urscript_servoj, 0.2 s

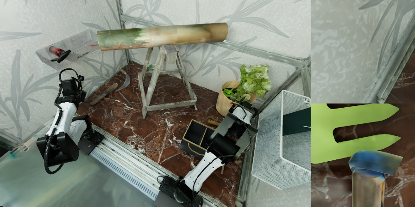R joints -13 117 86 -48 13 -17, 402 -434 53, 12 -25 -96, 3 -97 25, 20. L joints 45 28 21 -25 -15 31, 144 497 150, 42 73 -53, 50 -68 -54, 22. Camera -117 -236 782, 54 32 -78, 51 -86 0
servoj([-0.2246, 2.0424, 1.5025, -0.8460, 0.2275, -0.2961]) # right
rq_move(200) # right
servoj([0.7885, 0.4916, 0.3578, -0.4369, -0.2579, 0.5371]) # left
rq_move(195) # left

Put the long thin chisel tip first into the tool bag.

servoj([-0.1913, 1.9135, 1.4788, -0.7743, 0.3095, -0.2200]) # right
rq_move(255) # right
